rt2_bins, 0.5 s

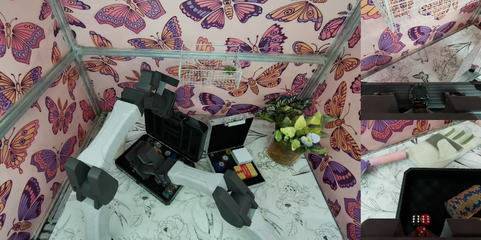R 335 240 38, 39 69 -61, 87 -50 -2, 15. L 472 117 281, 64 -43 -63, -55 -83 1, 19. Camera -82 47 822, 69 3 -72, 5 -100 2

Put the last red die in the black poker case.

0 127 129 128 128 128 128 168 128 128 128 128 128 128 255
